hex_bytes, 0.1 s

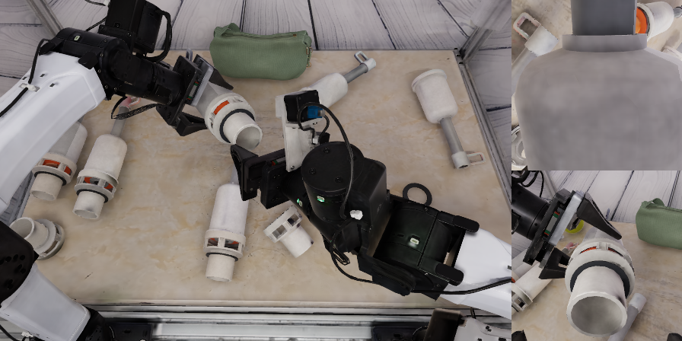R 7 408 257, -52 32 79, 85 24 46, 85. L -80 472 386, 67 71 23, 50 -65 57, 72. Camera 695, -1 88 47, 100 1 0

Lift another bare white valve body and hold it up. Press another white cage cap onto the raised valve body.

8078E98C274D7C78F20078AC70F80B94F7BA8EF5E4
